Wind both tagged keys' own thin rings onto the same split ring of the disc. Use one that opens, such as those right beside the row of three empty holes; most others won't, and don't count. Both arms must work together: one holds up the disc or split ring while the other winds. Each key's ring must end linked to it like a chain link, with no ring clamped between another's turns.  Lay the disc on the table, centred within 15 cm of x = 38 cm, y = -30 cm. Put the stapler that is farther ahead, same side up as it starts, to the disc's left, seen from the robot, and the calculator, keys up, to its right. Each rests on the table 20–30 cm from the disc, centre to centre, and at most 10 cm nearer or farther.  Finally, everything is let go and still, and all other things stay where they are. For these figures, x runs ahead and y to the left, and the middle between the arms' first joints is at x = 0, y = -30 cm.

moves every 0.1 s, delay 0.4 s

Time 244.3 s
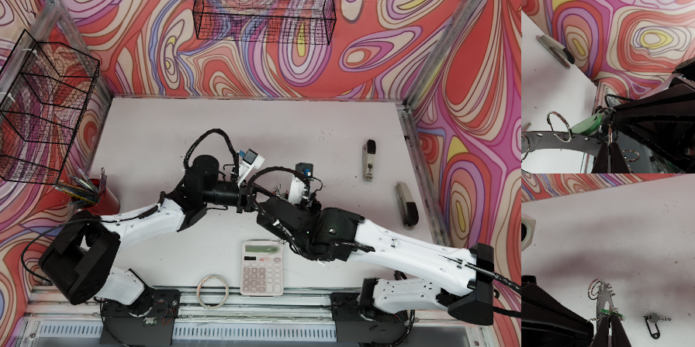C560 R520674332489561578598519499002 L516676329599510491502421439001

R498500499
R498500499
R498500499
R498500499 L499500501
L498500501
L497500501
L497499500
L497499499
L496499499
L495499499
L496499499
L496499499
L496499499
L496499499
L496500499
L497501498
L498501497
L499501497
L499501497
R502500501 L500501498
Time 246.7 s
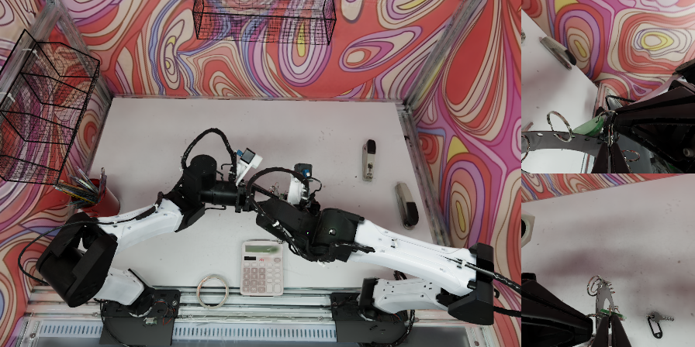C560 R519674331487561578598520500002 L515676330599510492503421439001

R502500501
R502500501
R502500501
hold
R501500500 L501500499
L502501500
L502501500
R500500500 L502501500
L502501501
R500499500 L502502502
L502502502
L502503502
R500498499 L502503502
R500498499 L502503502
R500497500 L502503502
R500497500 L502503502
R500497500 L502503502
R500498501 L501501501
R500498501
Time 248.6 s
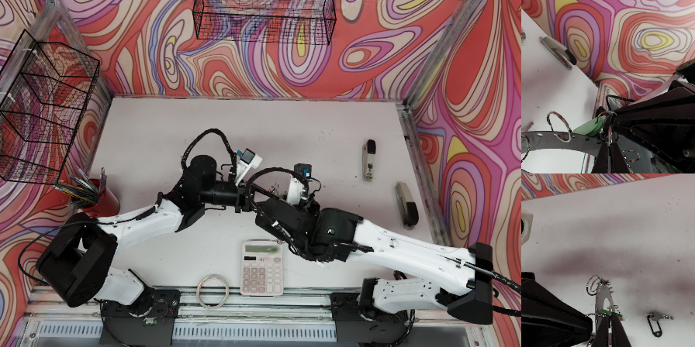C560 R519674331488562578598519500002 L515676330599510492503421438001

R500497501
R500497501
R500497501
R500497501
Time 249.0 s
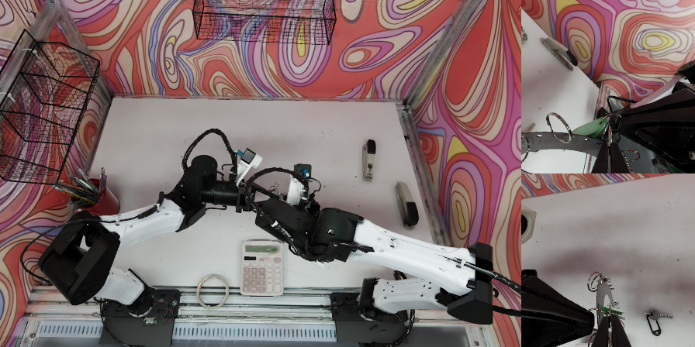C560 R519674331488562577598519500002 L515677330599510493503421438001

R500497501
R499497501
R499497501
R499498501
R499498501
R499498501
R499498500 L501501500503501501499
R499497499 L501501500506502501499
R499498499 L500502501508503501499
R498498497 L500504501509503501499
R498498497 L500505500509502501499
R498498496 L499505501508502502499
R497498496 L499506502507501502499
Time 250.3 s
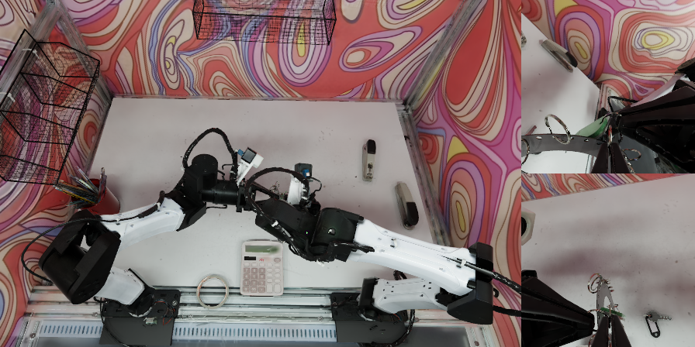C560 R519673331489561578598519499002 L516676331599510492502424435001

R497498496 L499506503506500502499
R497500496 L499507503504499502499
R497500497 L499507504502498503499
R497500498 L499508504500498503499
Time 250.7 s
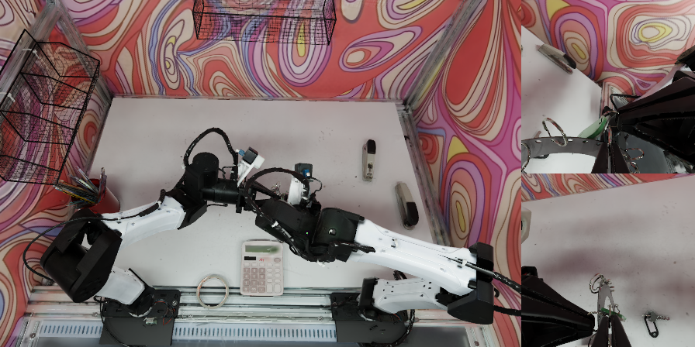C560 R519673331489561578598518500002 L516676330599510489499431428001

R497500498 L499507504499498503499
R497500498 L499507504498498502499
R497500498 L499507504498498502499
R497500498 L499507504498498502499
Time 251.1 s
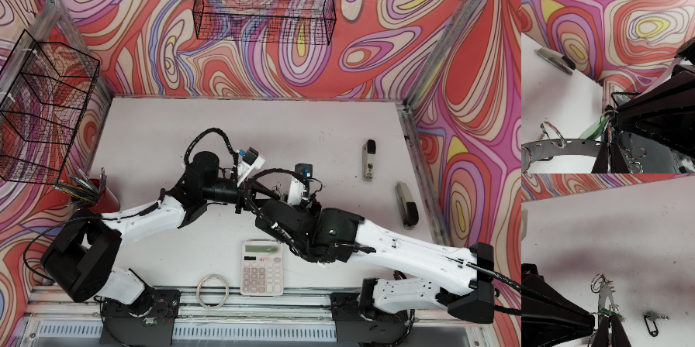C560 R519672330489561579598518500002 L516676330599510487497435424001

R498500499 L499506504498497502499
R498501499 L499505505498497502499
R498500499 L499505505498497502499
R498500499 L499505505498497502499
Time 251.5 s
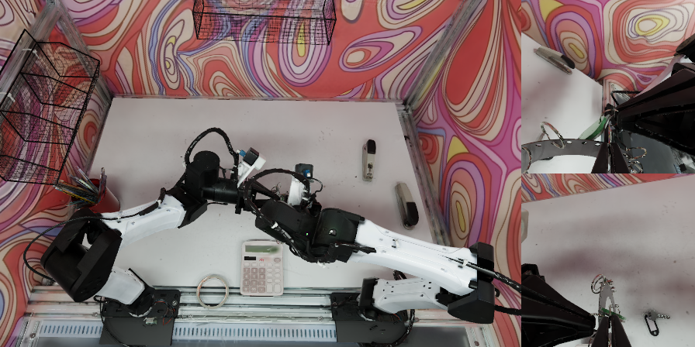C560 R519672330489561578598519499002 L516676329598510486496435424001

R498500499 L499504505498497502499
L499504505499497501499
L499503504499497501499
L500503504499497501499
L499503504499497501499
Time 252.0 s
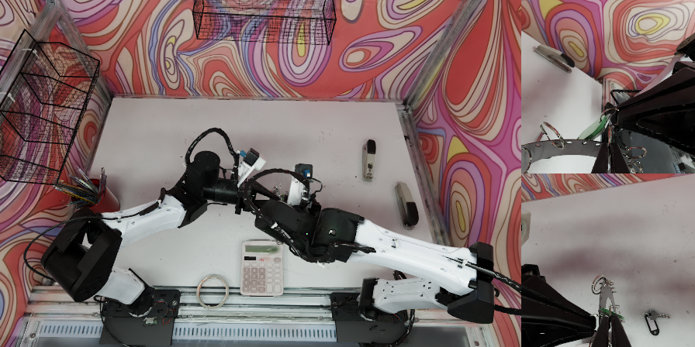C560 R519673330489561578598518499002 L516677329598511486496435424001

L499503504499497501499
L500503504499497501499
L500503504499497501499
L500503504499497501499
L500503504499497501499
L500503504499497501499
R499499499 L499503504499497501499
R499499499 L500503505
R499498498 L500503505499497501499
R499498498 L500503505499497501499
R499498497 L500503506499497501499
R499499497 L500503506499497501499
R499499496 L500503506
R499499495 L500503507499497501499
R499499496 L500503507499497501499
R499499496 L500503507499497501499
R499499497 L500503507499497501499
R499499497 L500503507499497501499
R499499497 L500503507499497501499
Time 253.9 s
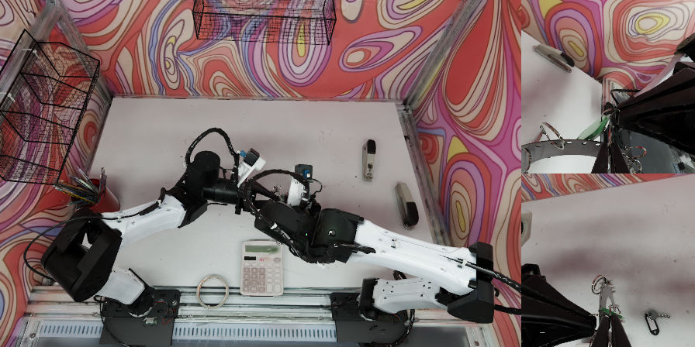C560 R519672330489561578598518499002 L516677329598511485496435424001

R499499497 L500503507499497501499
R499499497 L500503508499497501499
R499499497 L500503508499497501499
R499499497 L500503507499497501499
R499499497 L500503508499497501499
R499499497 L500503507499497501499
R499499497 L500503507499497501499
R499499497 L500503507499497501499
R499499497 L500504509499496501499
R498499497 L500505510499495502499
R498499497499499502500 L500506511498494502499
R497499497 L500507513498493503499
R497499496 L500506513498493503499
R497499496 L500506514499493503499
R497500496 L500506514499492503499
R497500496 L500506515499492503499
R497500496 L500506515499492502499
R497500495 L500506515499492502499
R497500496 L500506515499492502499
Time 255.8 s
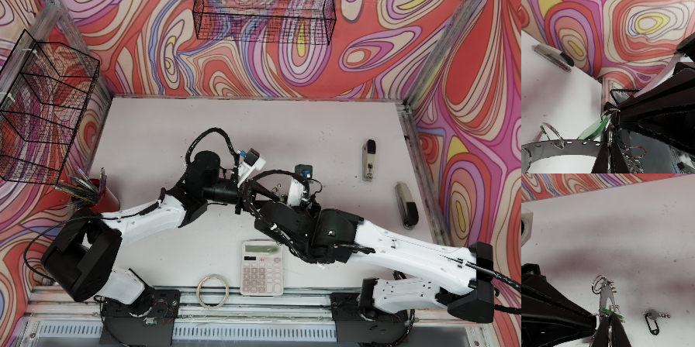C560 R519672330489561578598518499002 L516677329598511485496435424001

R497500496 L500506515499492502499
R497500496 L500506515499492502499
R497500496 L500506515499492502499
R497500496 L500506515499492502499
R497500496 L500506515499492502499
R497500496 L500506515499492502499
R497500496 L500506515499492502499
R497500496 L500506515499492502499
R497500496 L500506515499492502499
R497500496 L500506515499492502499
R497501495498498502500 L500506515500492502499
R496501495498498502500 L500506515500492502499
R496501495498498502500 L500505515500491502499
R496502494497498502500 L500505516500491502499
R496502494497498502500 L500505516500491502499
R496502494497498502500 L500505516500491502499
R496502494497498502500 L500505516500491502499
R496503493496498502500 L500504516500491502499
R496503494497498502500 L500504516500491502499
R496502493497498501500 L500504516500491502499
R496503494497497501500 L500504516500491502499
R496502494497497501500 L500504516500491502499
R496502494497497501500 L500504516500491502499
R496503494497497501500 L500504516500491502499
R496503493497497501500 L500504516500491502499
R496503493497497501500 L500504516500491502499
R496502494497497501500 L500504516500491502499
R496503494497498501500 L500504516500491502499
R496503494497498501500 L500504516500491502499
R496502494497497501500 L500504516500491502499
R496503494497497501500 L500504516500491502499
R496503493496497502500 L500504516501491501499
R495503493496497502500 L500503516501491501499
R495503493496497502500 L500502516501491501499
R494503493496497502500 L500502516501491501499
R494503492496497502500 L500502516502491501499
R494504492495497502500 L500501516502491501499
R494504492495496502500 L500501517502491500499
R494504492495496502500 L500501517502491500499
R494504492495496502500 L500501516502491500499
R494504492495496502500 L501501516502491500499
R494504492495496502500 L500501516502491500499
R494504492495496502500 L500501517502491500499
R494504492495496502500 L500501516502491500499
R494504492495496502500 L500501516502491500499
R494504492495496502500 L500501516502491500499
R494504492495496502500 L500501517502491500499
R494504492495496502500 L500501517502491500499
R494504492495496502500 L500501516502491500499
R494504492495496502500 L500501516502491500499
R494504492495496502500 L501501516502491500499
R494504492495496502500 L500501516502491500499
R494504492496494499500 L500501517502491500499
R493504492496492497500 L500501516502491500499
R493504492497490495500 L500501516502491500499
R493504492497489493500 L500501517502491500499
R493504492497488493500 L500501516502491500499
R493504492497488492500 L500501516502491500499
R493504492498488492500 L500501516502491500499
R493504492498487492500 L500501516502491500499
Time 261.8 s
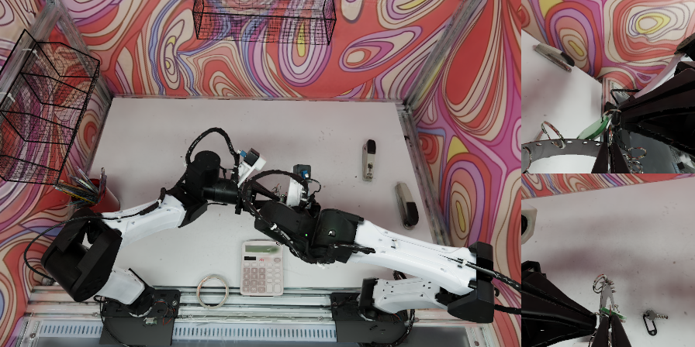C560 R519672330489561578599515502002 L516677329598511485496435424001

R493503492497490494500 L500501516502491500499
R493504492497492497500 L500501516502491500499
R493504492496494499500 L500501516502491500499
R494504492496494500500 L500501516502491500499
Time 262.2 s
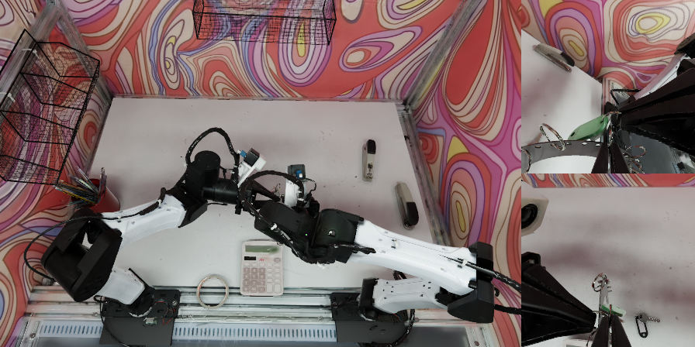C560 R519673330489562578599507509002 L516677329598511485496435424001

R494504492496495500500 L500501516502491500499
R494504492496495500500 L500501516502491500499
R494504492496495501500 L500501516502491500499
R494504492496495501500 L500501516502491500499
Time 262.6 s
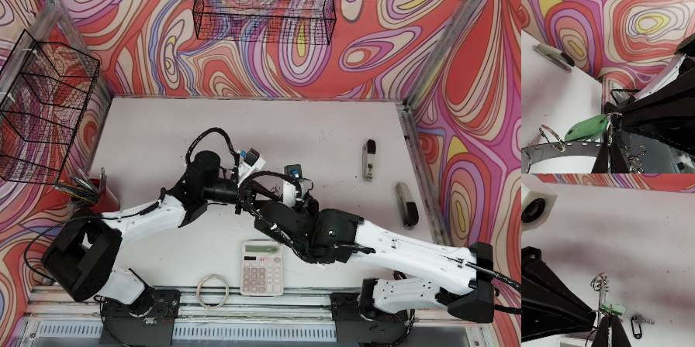C560 R519673329488562578599502513002 L516677329598511485496435424001

R494504492496495501500 L500501516502491500499
R494504492496496501500 L500501516502492500499
R494504492496496501500 L500501516502492500499
R494504492496496501500 L500501516502491500499
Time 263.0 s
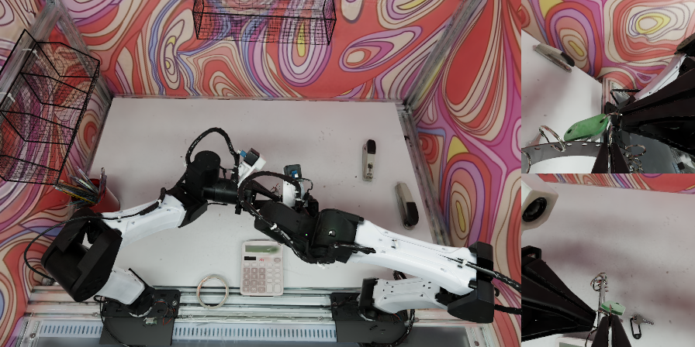C560 R519673329488562578599502513002 L516677329598511486496435424001

R494504492496496501500 L500501516502491500499
R494504492496496501500 L500501516502492500499
R493504492496493499500 L500501516502492500499
R493504492497491496500 L500501516502492500499
R493504492497489494500 L500501516502492500499
R493504492498488493500 L500501516502492500499
R492503492498487492500 L500501516502492500499
R492503492498487492500 L500500516502492500499
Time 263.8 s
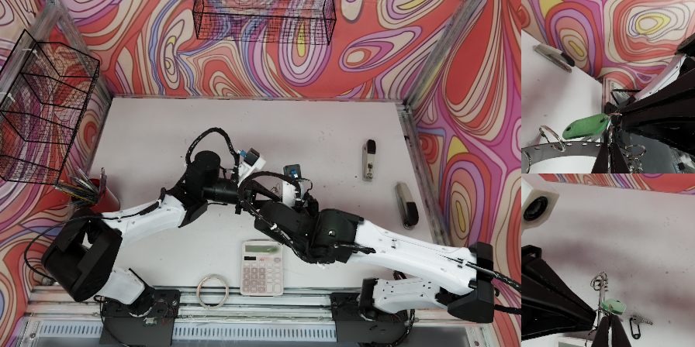C560 R519673329488562578599501514002 L516677329598511486496435424001

R492503492497489494500 L500501516502491501499
R493503492497492497500 L500500516502491501499
R493503492497494499500 L500500516502492500499
R493503492496495500500 L500500516502492500499
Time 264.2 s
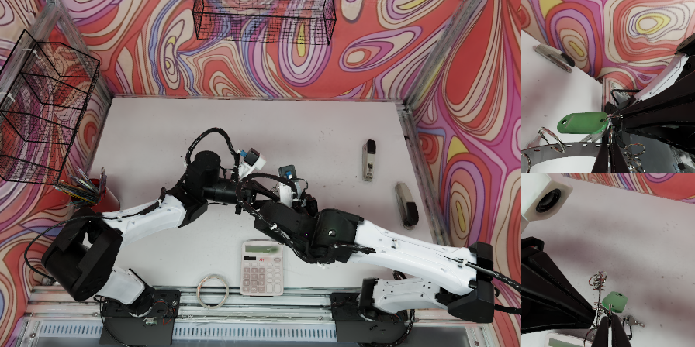C560 R518673329488562578597491522002 L516677329598511486496435424001

R493503493496495501500 L500500515502492500499
R493503493496495501500 L500500515502492500499
R493503492496495501500 L500500515502492500499
R493503492496495501500 L500500515502492500499
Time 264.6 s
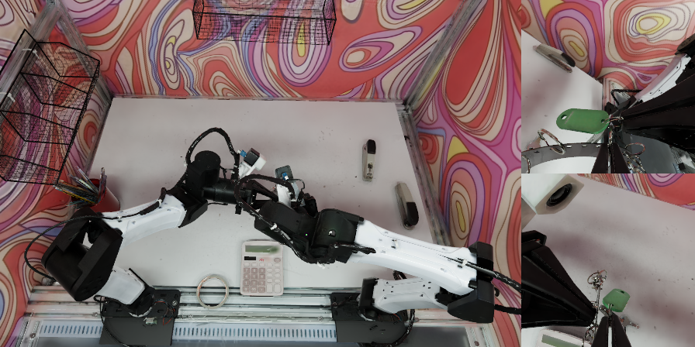C560 R518673329488562577596488525002 L516677329598511486496435424001

R493503493496496502500 L500500515502492500499
R493503493496496502500 L500500515502492500499
R493503493496496502500 L500500515502492500499
R493503493496496502500 L500500515502492500499
